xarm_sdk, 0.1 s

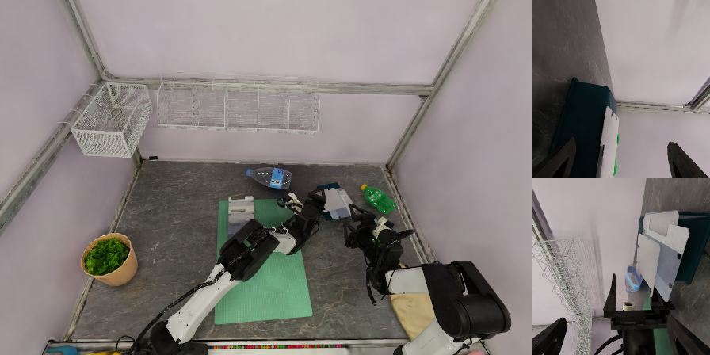R 423 -202 135, 93 34 -16, -15 -5 -99, 92. L 536 -112 79, 92 -37 -10, 10 -3 99, 81. Camera -95 85 881, 66 1 -75, 7 -100 6
right.set_servo_cartesian([422.7, -201.9, 135.4, -99.2, 0.4, -69.8])
right.set_gripper_position(845)
left.set_servo_cartesian([536.0, -111.8, 79.3, 95.7, 0.4, 68.4])
left.set_gripper_position(745)

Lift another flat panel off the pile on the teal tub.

right.set_gripper_position(850)
left.set_servo_cartesian([545.0, -110.1, 74.8, 97.1, -0.1, 68.8])
left.set_gripper_position(735)
